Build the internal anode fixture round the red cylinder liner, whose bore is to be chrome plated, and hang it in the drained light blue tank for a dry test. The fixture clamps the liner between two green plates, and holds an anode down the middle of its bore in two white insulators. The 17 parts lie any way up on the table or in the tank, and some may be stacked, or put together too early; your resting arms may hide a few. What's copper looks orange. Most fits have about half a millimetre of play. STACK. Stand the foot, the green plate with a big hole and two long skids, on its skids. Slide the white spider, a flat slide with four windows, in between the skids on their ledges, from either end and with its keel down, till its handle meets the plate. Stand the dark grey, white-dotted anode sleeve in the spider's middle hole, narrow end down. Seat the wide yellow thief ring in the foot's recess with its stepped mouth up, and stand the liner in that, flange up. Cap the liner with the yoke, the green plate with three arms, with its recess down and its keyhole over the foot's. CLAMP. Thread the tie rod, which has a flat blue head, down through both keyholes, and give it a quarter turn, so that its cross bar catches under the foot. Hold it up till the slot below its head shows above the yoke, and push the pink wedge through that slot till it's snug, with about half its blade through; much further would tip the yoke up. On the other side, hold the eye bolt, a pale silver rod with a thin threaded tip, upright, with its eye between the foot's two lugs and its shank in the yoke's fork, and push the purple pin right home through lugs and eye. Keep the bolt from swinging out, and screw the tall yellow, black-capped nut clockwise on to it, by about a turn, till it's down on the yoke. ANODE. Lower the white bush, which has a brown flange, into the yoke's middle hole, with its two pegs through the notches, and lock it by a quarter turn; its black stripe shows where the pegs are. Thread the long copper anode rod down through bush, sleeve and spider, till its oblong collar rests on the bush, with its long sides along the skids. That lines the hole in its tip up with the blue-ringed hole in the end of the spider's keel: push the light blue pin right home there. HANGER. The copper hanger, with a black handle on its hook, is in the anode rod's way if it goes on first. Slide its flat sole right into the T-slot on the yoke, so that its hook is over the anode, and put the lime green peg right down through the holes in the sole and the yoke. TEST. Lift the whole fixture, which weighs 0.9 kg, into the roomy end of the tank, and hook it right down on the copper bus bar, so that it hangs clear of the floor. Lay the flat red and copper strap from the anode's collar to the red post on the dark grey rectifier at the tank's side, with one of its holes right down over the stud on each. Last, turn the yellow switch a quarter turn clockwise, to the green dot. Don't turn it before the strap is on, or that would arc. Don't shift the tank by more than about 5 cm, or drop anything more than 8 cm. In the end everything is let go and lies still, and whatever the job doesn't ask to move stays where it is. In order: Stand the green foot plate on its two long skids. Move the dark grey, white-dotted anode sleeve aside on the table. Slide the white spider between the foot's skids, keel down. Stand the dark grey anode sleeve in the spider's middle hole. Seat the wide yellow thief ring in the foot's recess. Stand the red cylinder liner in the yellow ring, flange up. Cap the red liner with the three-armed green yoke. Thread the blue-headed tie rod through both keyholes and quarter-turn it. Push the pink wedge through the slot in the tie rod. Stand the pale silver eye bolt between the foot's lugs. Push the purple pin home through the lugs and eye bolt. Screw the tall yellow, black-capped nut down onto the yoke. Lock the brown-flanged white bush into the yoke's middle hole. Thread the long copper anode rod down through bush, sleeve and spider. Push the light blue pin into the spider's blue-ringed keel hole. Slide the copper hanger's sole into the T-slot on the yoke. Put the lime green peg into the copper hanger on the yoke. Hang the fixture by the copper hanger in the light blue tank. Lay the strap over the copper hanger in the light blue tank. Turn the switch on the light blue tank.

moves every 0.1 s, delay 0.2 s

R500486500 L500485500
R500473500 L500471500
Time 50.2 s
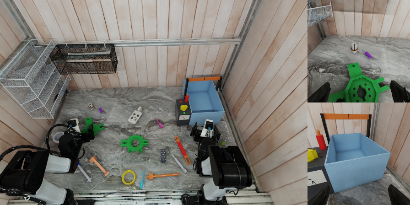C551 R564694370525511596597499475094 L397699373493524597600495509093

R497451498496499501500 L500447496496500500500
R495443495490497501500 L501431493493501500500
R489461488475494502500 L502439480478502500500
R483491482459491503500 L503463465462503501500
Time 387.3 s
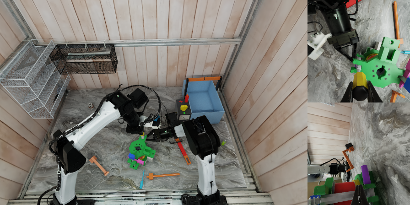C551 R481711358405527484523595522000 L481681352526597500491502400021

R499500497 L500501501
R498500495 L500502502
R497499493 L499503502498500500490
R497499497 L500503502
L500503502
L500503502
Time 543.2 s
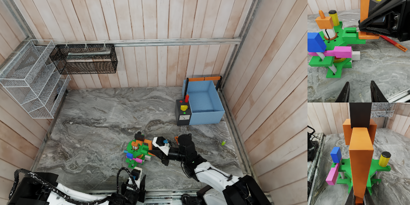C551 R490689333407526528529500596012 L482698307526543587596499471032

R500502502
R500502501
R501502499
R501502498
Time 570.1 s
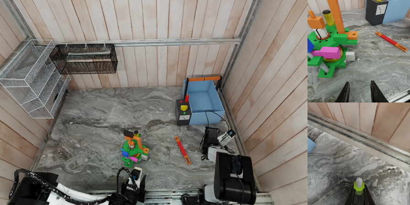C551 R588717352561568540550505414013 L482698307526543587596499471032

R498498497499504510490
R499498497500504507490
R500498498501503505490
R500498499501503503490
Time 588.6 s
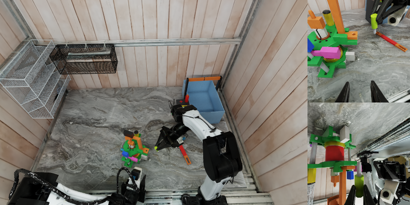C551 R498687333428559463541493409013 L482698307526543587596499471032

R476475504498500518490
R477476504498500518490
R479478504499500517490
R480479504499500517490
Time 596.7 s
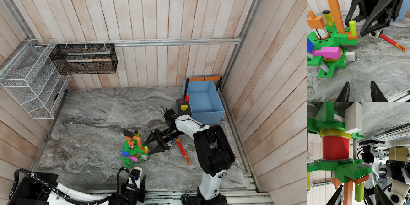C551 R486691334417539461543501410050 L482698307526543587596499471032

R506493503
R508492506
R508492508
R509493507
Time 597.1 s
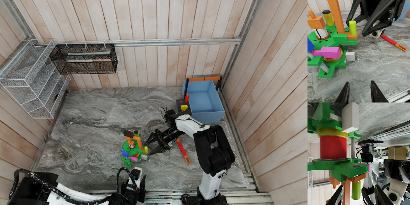C551 R487690333417539460544500410050 L482698307526543587596499471032

R508495506
R509496505
R509496506
R510496507
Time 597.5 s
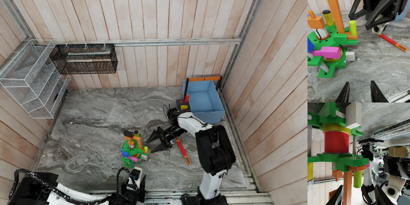C551 R490688335417539461544503410050 L482698307526543587596499471032

R511491510500500499500
R511486511
R507469513504500500500
R503454514507500501500
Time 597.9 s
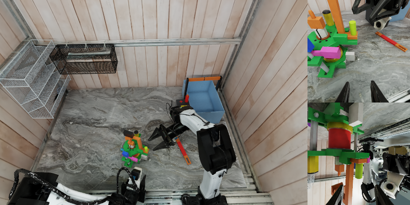C551 R492685337417539461544504410050 L482698307526543587596499471032

R499448508518495502500
R497447502529490503500
R495460493539485503500
R493472490545481503500
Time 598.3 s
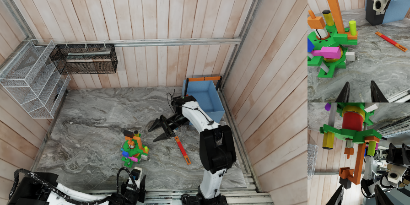C551 R493672343416542465545517412050 L482698307526543587596499471032

R491485490548479502500
R490491498552478503500
R489492504555478504500
R489492506556477504500
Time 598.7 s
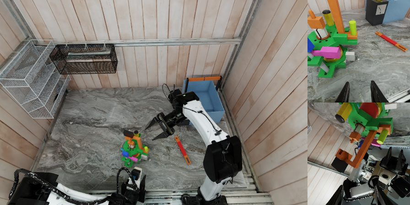C551 R491663338421552469558550435050 L482698307526543587596499471032

R488491508557477504500
R488490509557477504500
R487486511557478505500
R486482512558479505500
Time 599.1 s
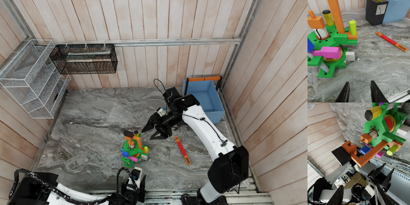C551 R488660336424562479565574482050 L482698307526543587596499471032

R485477513559479505500
R485472514559480505500
R485468515560481505500
R485465515560482505500
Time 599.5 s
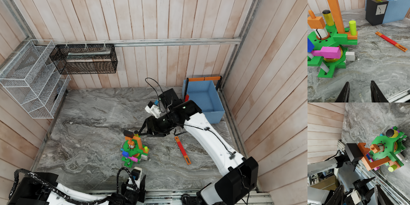C551 R485656335425566494560572534050 L482698307526543587596499471032

R485463514560484505500
R485460514560485506500
R486470514556488506500
R487477514552490507500
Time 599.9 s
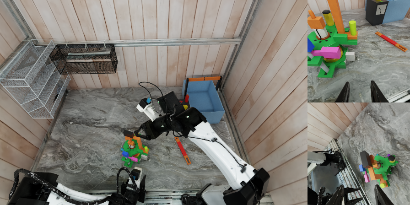C551 R482650335422562511546545576050 L482698307526543587596499471032

R488492515541494506500
R489499516532496507500
R490503516524499507500
R491504514518500508500
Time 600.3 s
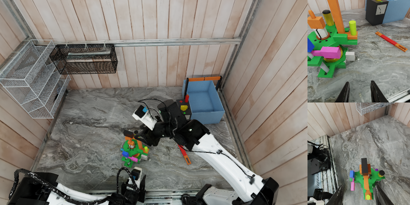C551 R480651334419554523535513593050 L482698307526543587596499471032

R491501512515501509500
R491499511513501509500
R486496512512501509500
R482494513511501509500
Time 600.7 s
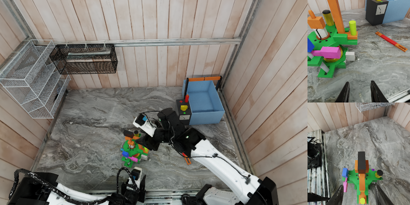C551 R480662335419553525533505594050 L482698307526543587596499471032

R483488512510501509500
R487485512509501508500
R490484512508502507500
R492484511507502506500
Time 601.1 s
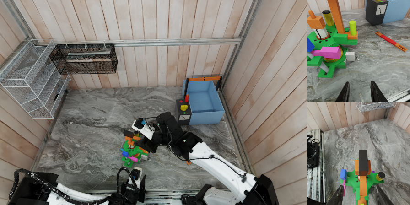C551 R478665336418551527532502595050 L482698307526543587596499471032

R492485510506502506500
R492486509506502506500
R493487508505501506500
R495489507504501505500
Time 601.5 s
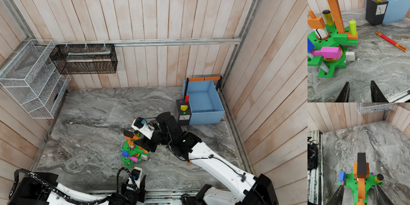C551 R477664337417549528532500595050 L482698307526543587596499471032

R497492505503501504500
R498495503
R499498502
hold
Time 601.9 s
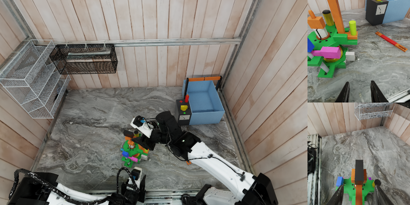C551 R475661338416544531533498594050 L482698307526543587596499471032

hold
hold
R501502499
hold
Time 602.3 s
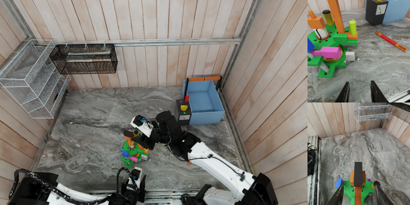C551 R475661339415543531534498594050 L482698307526543587596499471032

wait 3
R493504502499500499500
R485508504
R479510506
R476507509
R479499510503500502500
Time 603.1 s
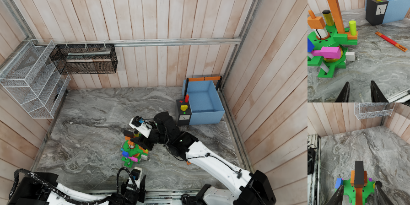C551 R473664339416546530533499594050 L482698307526543587596499471032

R481494510504501503500
R487488508504501504500
R491483506504501504500
R494482506504500504500
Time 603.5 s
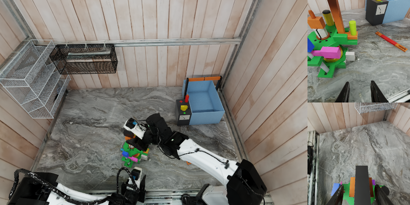C551 R468670340417549529533500594050 L482698307526543587596499471032

R495483505504500504500
R495484504503500504500
R495485504503500503500
R496487503502500503500
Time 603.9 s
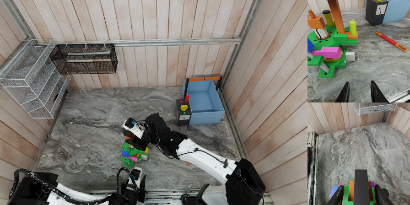C551 R467670341417547530533499594050 L482698307526543587596499471032

R497492502
R499498500
hold
hold
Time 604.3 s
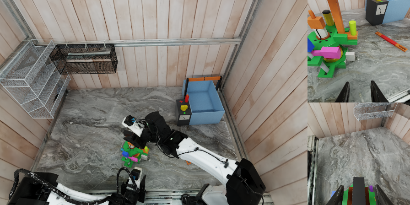C551 R466666342416544531534498594050 L482698307526543587596499471032

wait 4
R500501499500499499460
R500501499500499499460
R500501499500500499469
R500501500500500499485
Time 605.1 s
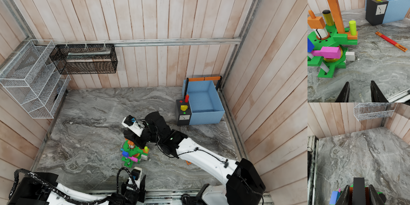C551 R466666342416544531534498594024 L482698307526543587596499471032

R500501500500500499486
R500501500500500499486
hold
hold
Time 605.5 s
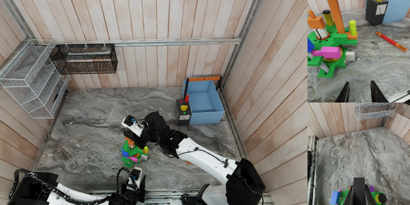C551 R466666342416544531533498594016 L482698307526543587596499471032

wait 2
R501497500
R501493500
R501487500
R501481500
R501475500
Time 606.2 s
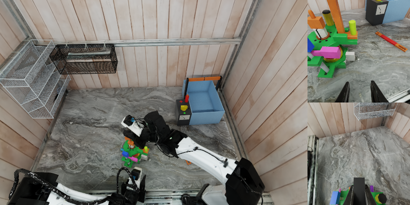C551 R465666342416545530533499594016 L482698307526543587596499471032

R501470500502500503490
R500467501503500504490
R499465501504500506490
R498466502505500507490
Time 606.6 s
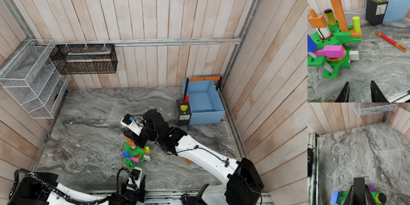C551 R466665341419550529533500594016 L482698307526543587596499471032

R497467503506500508490
R496467504507500509490
R496467504507499509490
R496467504507499509490
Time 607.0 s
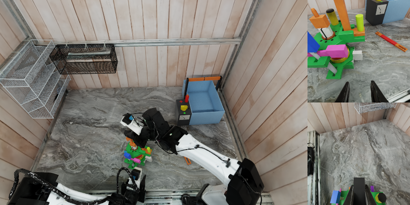C551 R467665341420553528534501594016 L482698307526543587596499471032

R496467504507500509490
R496468504507500509490
R496469503506500509490
R496470503506500509490
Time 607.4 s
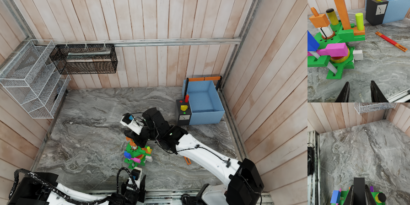C551 R467664341420553528533500594016 L482698307526543587596499471032

R495471503506499509490
R496473503506499508490
R496476502506499507490
R496479501505499507490
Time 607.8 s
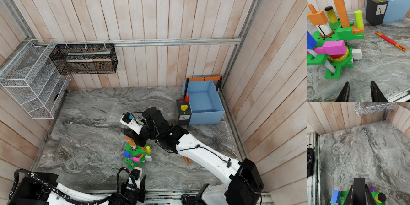C551 R467663341419552529534501594016 L482698307526543587596499471032

R496484501504499505490
R497490501503499504490
R498496501
hold
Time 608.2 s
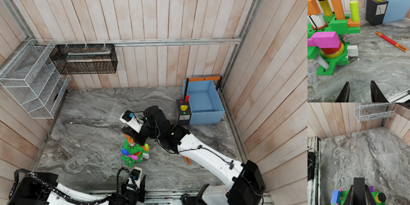C551 R466658341417547530533499594016 L482698307526543587596499471032

R500502500
R500503500
R500503500
R507500504500502499490
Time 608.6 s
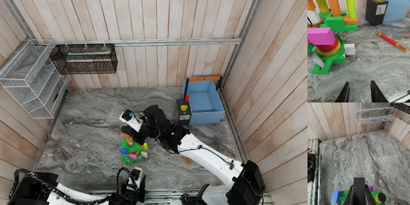C551 R465656341416545530533498595016 L482698307526543587596499471032

R515497507500505500490
R525492512500508500490
R535490516500510500490
R541491517499512499490
R542495517498512498490
R534501512497510497490
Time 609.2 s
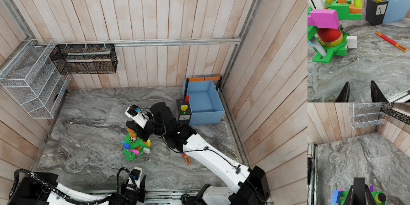C551 R472651345417541537540497592016 L482698307526543587596499471032

R533501512496509497490
R535499512496510497490
R533498511496509497490 L500500500
R535492512497511498490 L502499507500502499500
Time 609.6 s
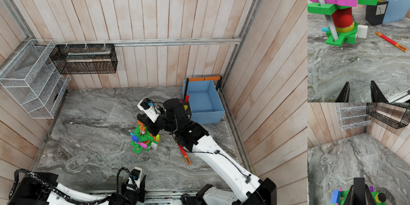C551 R484647351421539547550497586016 L482698307526543587596499471032

R536487512498511499490 L503496515501503499500
R532488511499509500490 L504496516501504499500
R534488511498510499490 L507492522501506498500
R535489511497511499490 L511490524501508497500
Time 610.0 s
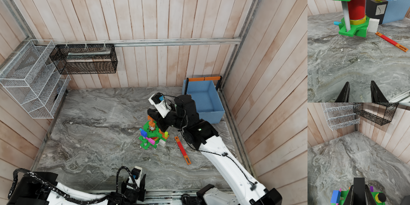C551 R495643355427540556560498580016 L482699310527542587595500470032

R531492509496509498490 L511490522501508497500
R534492509496511498490 L516486526501510495500
R536491509496512498490 L519484530502513494500
R532494508496510498490 L517485529502512494500
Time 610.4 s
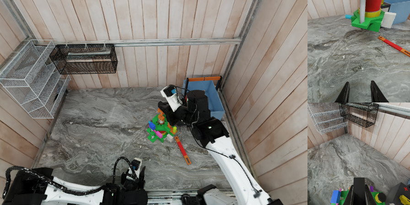C551 R506638360434538565570497572016 L481697318529541586595501468032

R534493509496511499490 L519482530503514494500
R535493509496512499490 L523479531504516493500
R533495508496511499490 L521479531504515493500
R535495509496512499490 L522478532504516493500
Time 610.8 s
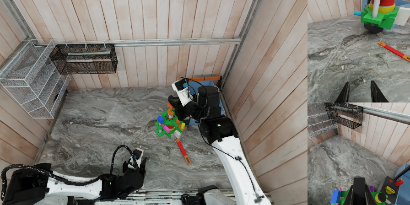C551 R517632363443538573578497562016 L483696329535540585592501461032

R536496510495513499490 L523479532505517493500
R534498510495512499490 L523480530505516493500
R535499513494513499490 L526478533506517492500
R538502517494513499490 L529472534506518491500
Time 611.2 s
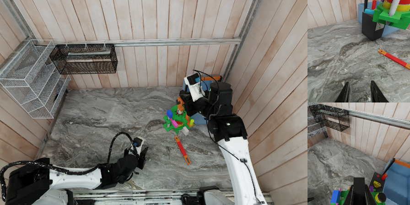C551 R528627365453537580586497552016 L484693341543538582589500454032

R536506519493513500490 L528469533507516490500
R538508522493513500490 L527468534507517490500
R538509524492513500490 L527469534508517491500
R536510523492512500490 L525471532508516491500
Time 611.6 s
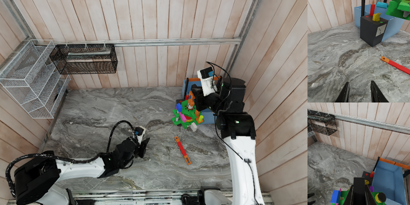C551 R539621368464535586592497540016 L486692353550537578584499446032

R537510526493511500490 L525469534508517491500
R539510528494512500490 L525468534509518491500
R536512527494511500490 L523468533509516491500
R535513531494510500490 L522469533509516491500
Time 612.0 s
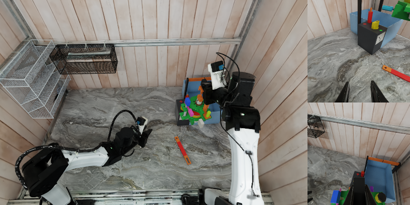C551 R549619373474537589596497529016 L490689364559535573579497438032

R535512534495510500490 L523469533509517492500
R533511534496510500490 L521470531509516492500
R533511537496510500490 L519470533509516493500
R532511541497510500490 L519474533508517494500
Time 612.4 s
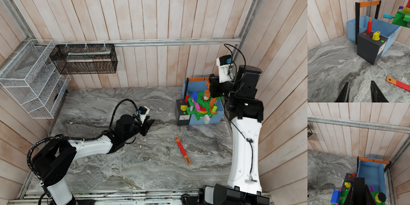C551 R558620380481539590598498521016 L493685377567530568572496431032

R529508540498509500490 L518477530508516494500
R526510542499508500490 L516478530507516495500
R523510543499508500490 L516479530507517495500
R520509540499507500490 L516479528507516495500
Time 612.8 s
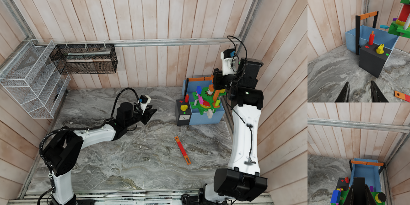C551 R565621390486540591599499515016 L496680390574524563565496424032

R516510541499507499490 L514479529507515495500
R513510538500506499490 L513482526506515496500
R511510534500505499490 L513483523506514496500
R507511531500504499490 L511485519506513497500
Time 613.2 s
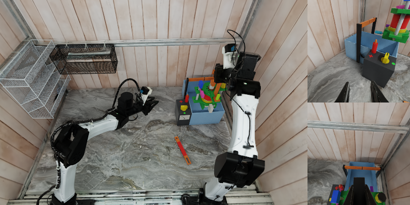C551 R569623401490541591599500511016 L499676401581519556558496418032

R505511527500504499490 L509488514505512497500
R504510524500503499490 L508489512505511498500
R505508521500503499490 L507489510505510498500
R506506517500503499490 L505491506505508498500
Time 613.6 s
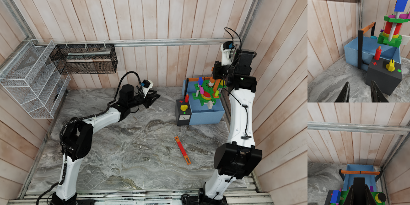C551 R570625408491541591600500510016 L502674409585517550551497414032

R506506516500504499490 L504491505504508498500
R505506515500504499490 L504491504504507497500
R504507517500503499490 L505490506505507497500
R504509518500503499490 L504490507505507497500
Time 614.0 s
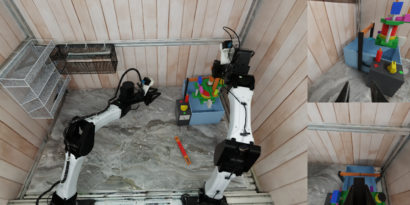C551 R570626411492541591600500509016 L503673412587516547548497412032

R505509518500503499490 L504490507505507497500
R505509515500503499490 L502491504505506498500
R506506512500503499490 L501492501505505498500
R505505510500503499490 L501492499505505498500
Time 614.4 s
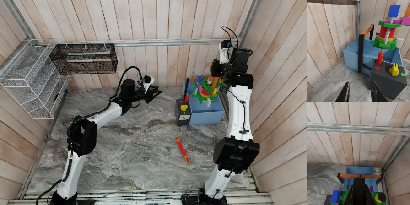C551 R569627413492541591600500509016 L503672415588515545545497411032

R505504510501503499490 L502492499505505498500
R505505510500503499490 L502491500505504497500
R505505510500503499490 L502491500505504497500
R505505509500503499490 L501492500505503497500
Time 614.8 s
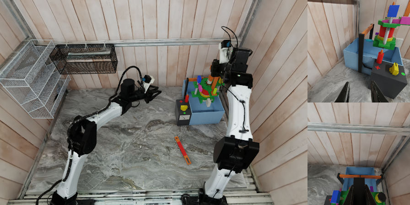C551 R570627413492541591600500509016 L503672415589516544545497411032

R504503506 L501492500504502498500
R502500503 L501492500504502498500
R501496501 L501494500503501499500
R500495501 L500497500
